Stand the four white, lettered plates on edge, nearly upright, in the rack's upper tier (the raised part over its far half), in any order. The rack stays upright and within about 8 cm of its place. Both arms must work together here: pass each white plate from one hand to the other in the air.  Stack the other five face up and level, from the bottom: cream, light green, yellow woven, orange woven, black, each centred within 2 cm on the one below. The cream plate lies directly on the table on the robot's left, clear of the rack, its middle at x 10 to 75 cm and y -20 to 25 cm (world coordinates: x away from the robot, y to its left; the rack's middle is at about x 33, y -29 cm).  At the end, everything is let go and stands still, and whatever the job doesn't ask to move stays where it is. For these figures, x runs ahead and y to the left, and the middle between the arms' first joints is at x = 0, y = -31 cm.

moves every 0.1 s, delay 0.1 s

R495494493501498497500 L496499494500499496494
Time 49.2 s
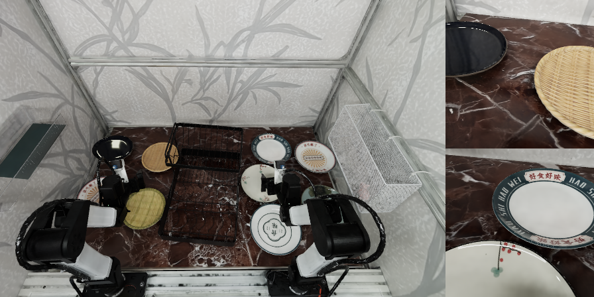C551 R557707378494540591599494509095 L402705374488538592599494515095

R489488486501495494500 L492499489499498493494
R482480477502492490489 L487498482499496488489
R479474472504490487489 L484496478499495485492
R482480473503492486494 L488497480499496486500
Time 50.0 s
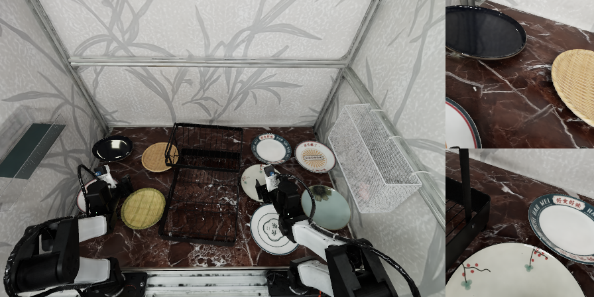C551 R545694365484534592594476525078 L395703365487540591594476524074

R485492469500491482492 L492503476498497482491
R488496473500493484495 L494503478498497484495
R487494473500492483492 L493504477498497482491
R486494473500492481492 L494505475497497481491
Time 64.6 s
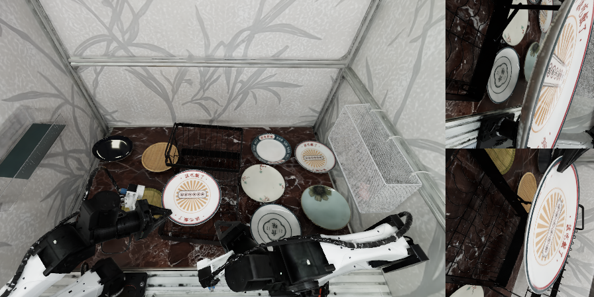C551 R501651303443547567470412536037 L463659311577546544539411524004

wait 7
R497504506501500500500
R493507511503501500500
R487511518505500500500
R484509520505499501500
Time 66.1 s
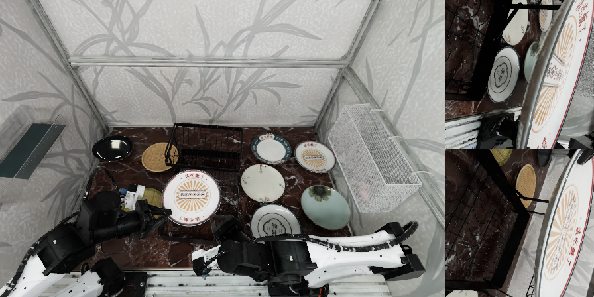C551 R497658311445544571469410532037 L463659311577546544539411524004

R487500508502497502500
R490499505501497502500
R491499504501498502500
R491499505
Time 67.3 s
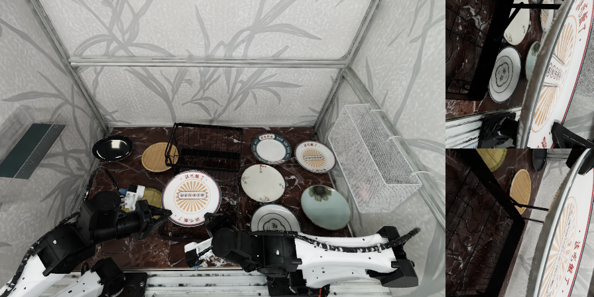C551 R491660316443542571471409530004 L463659311577547544540412524004

R499498500
R499498500
R499498500
R499498500
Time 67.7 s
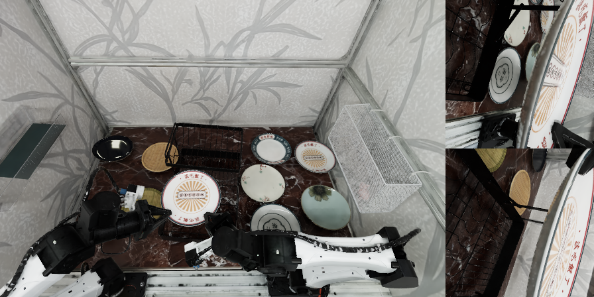C551 R491660316443542571470409530004 L463659311577547544540412524004

R499498499
R499498499
R499498499
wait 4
L500500501500501500525
L500500501500501500525
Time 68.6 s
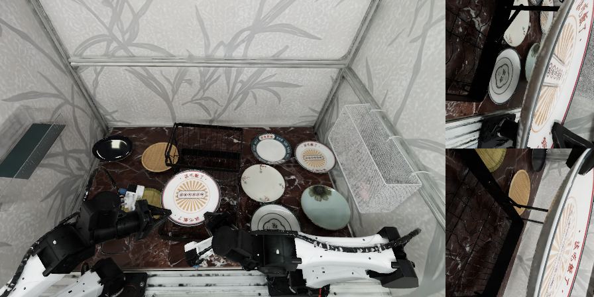C551 R491660316443542571470409529004 L463659311577546544539411524007

L501501500500501500519
R501498501 L499504499
R501498501 L498506499498500502500
R501498502 L498506499498500503500
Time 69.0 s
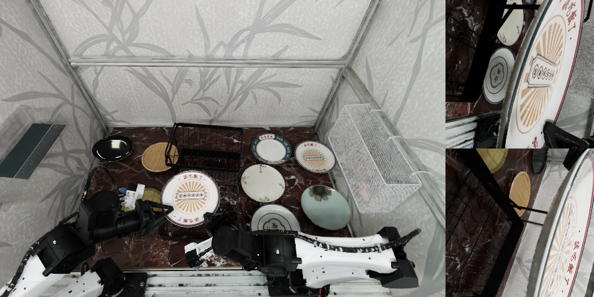C551 R491660316442542570468409529004 L464657311578544544538410523028

R501498502 L489500493498500503500
R501498501 L479494488499500503500
L475485484503503506500
L476477481508508509500
R500493500498503503496 L489483484511514513500
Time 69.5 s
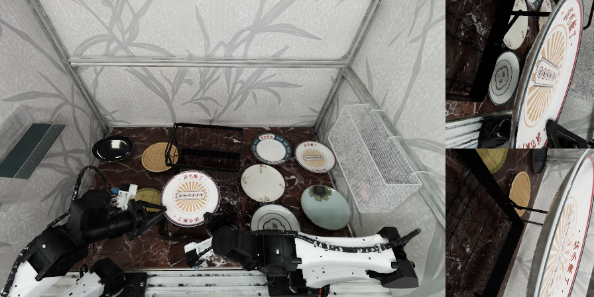C551 R491660316442542570469409529004 L458655310576546546540411523028

R499487498497504505496 L498493488513516517500
R498478498495506508496 L505503492513517519500
R497470497493507510496 L505504495515517520500
R497466501492508512496 L502499497518514519500
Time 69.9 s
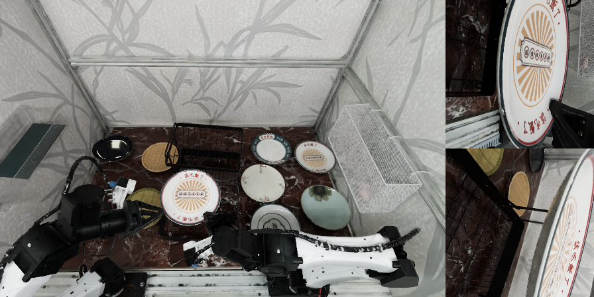C551 R491657316442542570476409534004 L458652308577551540553416505028

R499467503490510512496 L500495498520513518500
R499469508489511513496 L500497497520513518500
R499466512489512515496 L499502498518513519500
R499465515489512518496 L499506497517513520500
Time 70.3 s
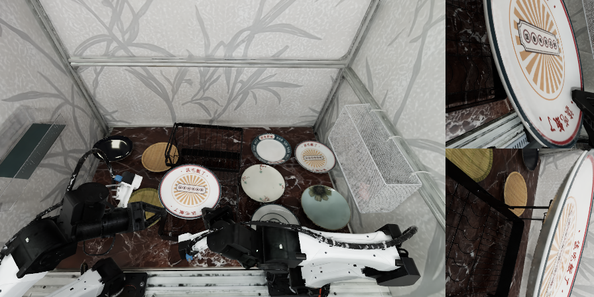C551 R490649316444543571487411544004 L459650307575553539564426480028

R501471517488512515496 L498502499519512520500
R502479516488510513496 L497497498521513518500
R500483516487509511496 L497495499522512517500
R501485515487508512496 L496496500521512517505
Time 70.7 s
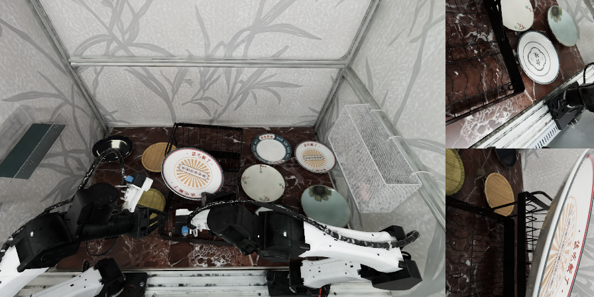C551 R490639322447540575510416553004 L460651306572560536570442458028

R501484516487508512496 L497497500521512518505
R501485516487508513496 L496496501521511518500
R501485516487508513496 L496496501521512518500
R500485516487508513496 L495496501521511517500
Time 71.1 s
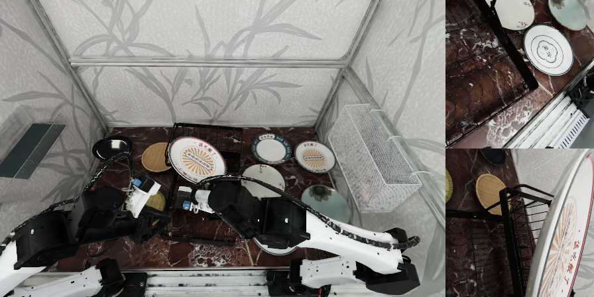C551 R492634328450541576528424559004 L460650305568563537569462438033

R500486516487507513496 L495496502522511517500
R501486516487507513496 L496495501522512517500
R501487516487507514496 L496495501522512518500
R501488515488507514496 L496494502522512517500
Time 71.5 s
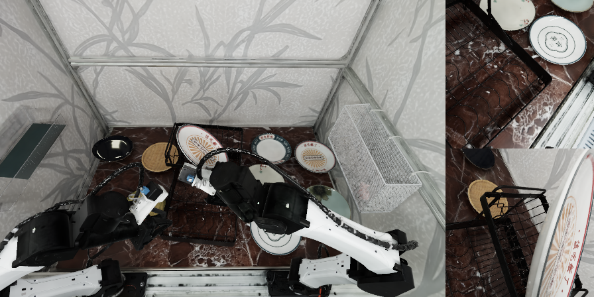C551 R493629334453543577545436563004 L461649305565565540562485423033

R501489515488507514496 L495494502522511517500
R501490515488507514496 L494494502522511517500
R501489516488507515496 L495493502522511517500
R501489516488507515496 L495493502522511517500
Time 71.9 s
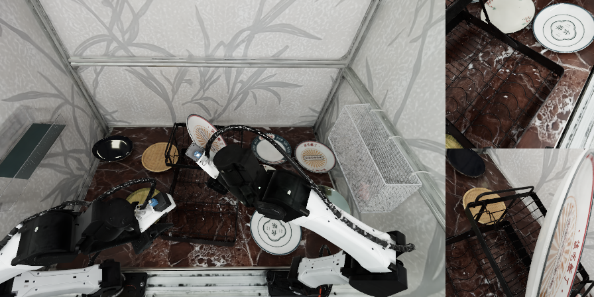C551 R494625340455544578560451563004 L462648305561567543550509414033

R501490516489507515496 L495494502522511517500
R501491516489507516496 L495494502522511517500
R501492516489507516496 L494493502522511517500
R502492517489507516496 L494492502522511517500
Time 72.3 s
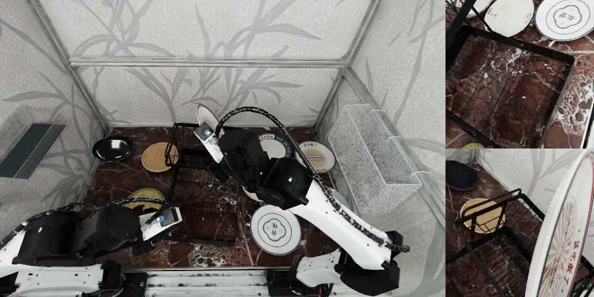C551 R496622345457545578573467559004 L463647304558567546534532411033

R501492517490507516496 L494491502522511517500
R502494516490506516496 L494492502522511516500
R503496516490506516496 L494492502522511516500
R503498516490507516496 L494492502523512516500
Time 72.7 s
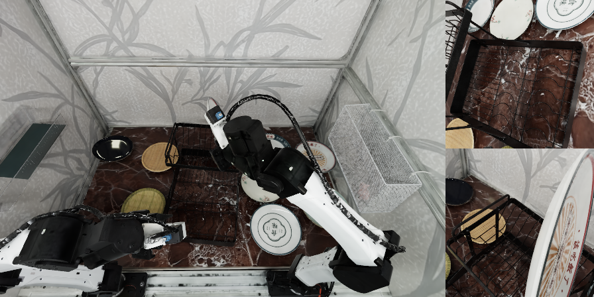C551 R498621351458545579583484553004 L464645304555566550514552416033

R503499517490507516496 L495491502523512516500
R503501517490507516496 L494491502523512516500
R503501517490507516496 L494490502523511516500
R500499512493504513496 L493491503517507511500
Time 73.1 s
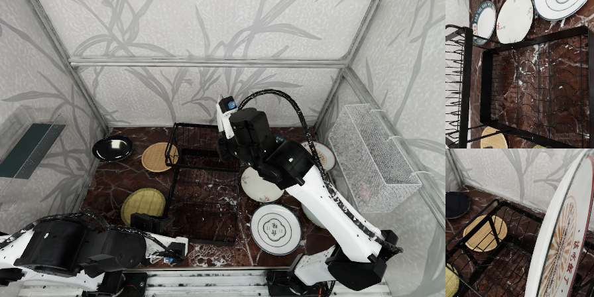C551 R501622357461548579590502544004 L465643303554564554493568427033

R498499510494503512496 L492491503516506510500
R498498509495502511496 L492492503515505509500
R499499510495502511496 L493493502515506509500
R497499509497501508496 L493493503512504507500
